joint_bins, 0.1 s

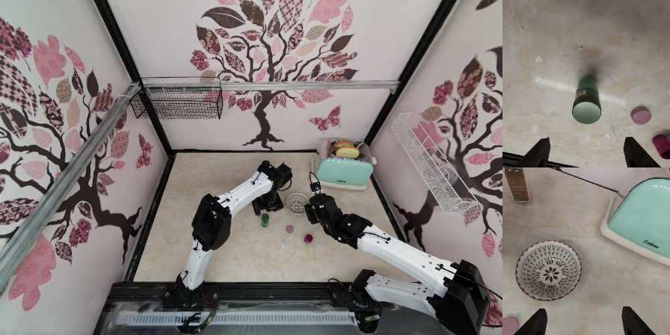R joints 41 64 43 -25 33 11, 290 -179 173, 79 -5 -61, 15 -95 27, 64. L joints -43 121 110 -81 1 -61, 285 21 120, -1 2 -100, 28 -96 -2, 64. Camera -124 72 885, 65 1 -76, 0 -100 -2

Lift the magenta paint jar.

124 140 136 110 109 122 180 128 128 128 128 128 128 181
